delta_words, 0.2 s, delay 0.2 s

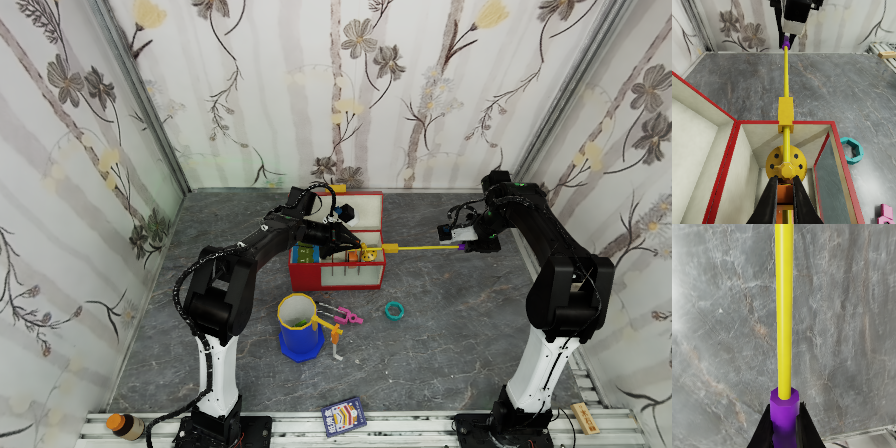R 368 756 543, -11 98 16, -4 -17 99, 15. L 59 733 534, 91 41 4, 4 0 -100, 13. Camera 891, 1 77 63, 100 -1 0

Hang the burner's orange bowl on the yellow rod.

R close 15 L right 0 open 20
